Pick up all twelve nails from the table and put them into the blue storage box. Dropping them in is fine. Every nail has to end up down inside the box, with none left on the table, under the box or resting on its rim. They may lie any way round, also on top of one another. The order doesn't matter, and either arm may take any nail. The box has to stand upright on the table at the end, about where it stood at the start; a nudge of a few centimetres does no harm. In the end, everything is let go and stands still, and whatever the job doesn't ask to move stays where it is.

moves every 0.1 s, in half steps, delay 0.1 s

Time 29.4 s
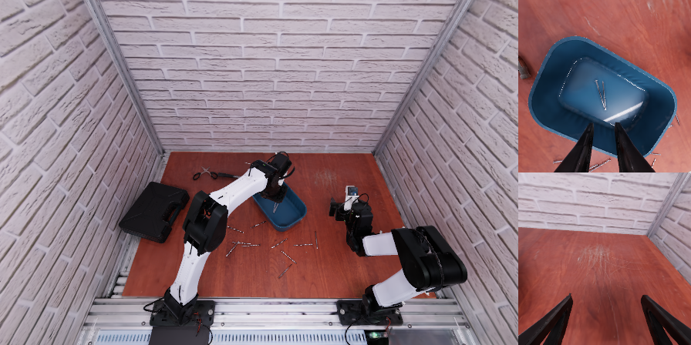C551 R594700376509535593599490494089 L521695367521594525584495446027

L508448350528542496500
L510460352530542494500
L514488361532542496500
L513512367532540496500
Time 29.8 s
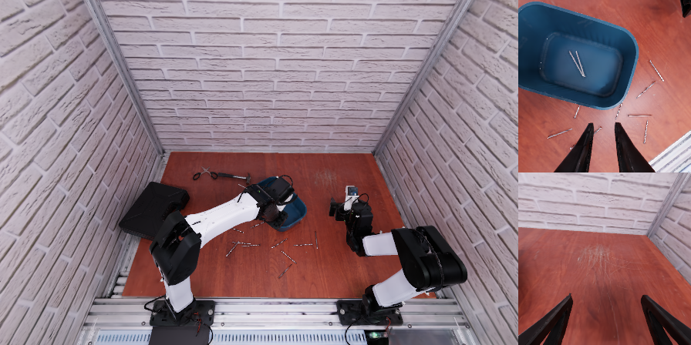C551 R594700376509535593599490494089 L521692342527592528572500430027

L520550415532536498500
L527576464530532496500
L531566512528522494500
L534550528525518492500
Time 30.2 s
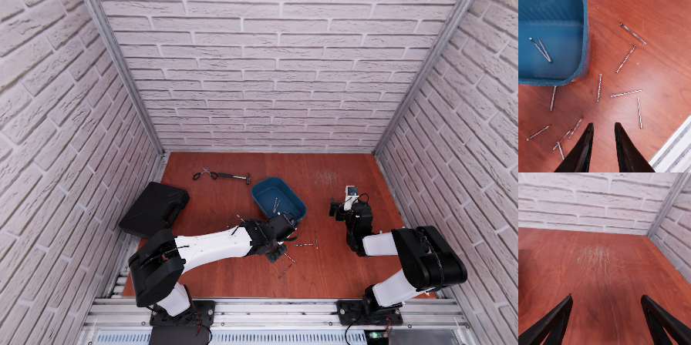C551 R594700376509535593599490494089 L520706327530590532557510418027

L536518529519512491500
L531498522515508491500
L521490515511506493500
L513492511508504497500
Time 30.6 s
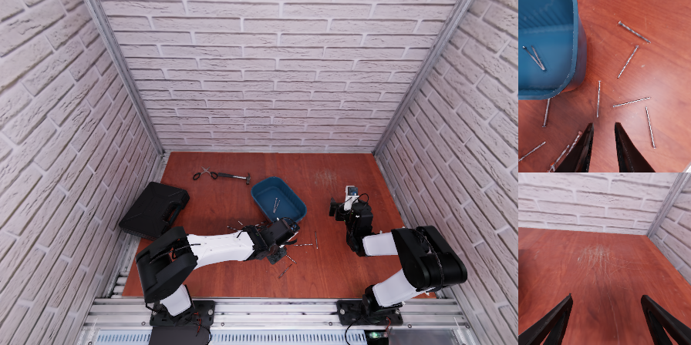C551 R594700376509535593599490494089 L524708330534587535555512417027

L508496507506504498500
L506498504504504500500
L504500504
hold
